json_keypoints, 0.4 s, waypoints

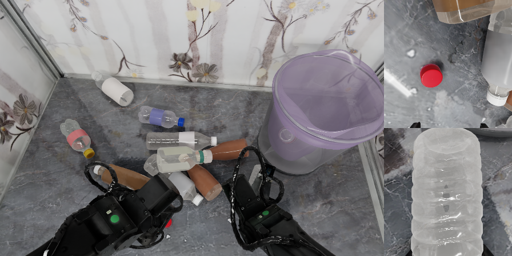R 339 -166 27, 51 -20 -84, -34 -94 1, 48. L 250 80 103, 22 -20 -96, 82 -49 29, 45. Camera 149 -9 751, 49 5 -87, 9 -100 -1
{"right": {"points": [277.9, -141.9, 127.5, 350.9, -133.4, 26.7, 327.7, -197.8, 27.6]}, "left": {"points": [223.4, 103.2, 217.3, 276.5, 63.4, 112.1, 223.0, 95.6, 93.2]}}

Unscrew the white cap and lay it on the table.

{"right": {"points": [270.8, -144.4, 163.3, 345.4, -150.4, 68.7, 336.6, -174.3, 66.7]}, "left": {"points": [223.4, 103.2, 217.5, 276.6, 63.3, 112.4, 223.0, 95.7, 93.3]}}
